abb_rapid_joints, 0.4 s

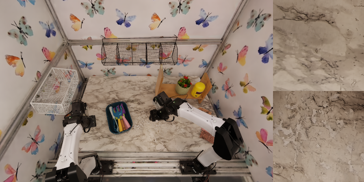R joints 38 92 70 -48 -11 26, 264 -59 132, 14 37 -92, 24 -91 -33, 60. L joints 14 61 48 -55 1 0, 227 357 140, 37 9 -92, 23 -97 0, 59. Camera -108 55 894, 62 0 -79, 0 -100 -1
T_ROB_R: MoveAbsJ [37.9,91.6,70.0,-47.9,-10.9,26.1], vmax, fine, tool0;
T_ROB_R: g_MoveTo 60.0;
T_ROB_L: MoveAbsJ [13.9,61.1,48.4,-54.5,1.0,-0.1], vmax, fine, tool0;
T_ROB_L: g_MoveTo 59.3;

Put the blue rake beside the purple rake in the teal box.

T_ROB_R: MoveAbsJ [37.9,91.6,70.5,-47.7,-11.1,26.1], vmax, fine, tool0;
T_ROB_R: g_MoveTo 59.7;
T_ROB_L: g_MoveTo 60.0;
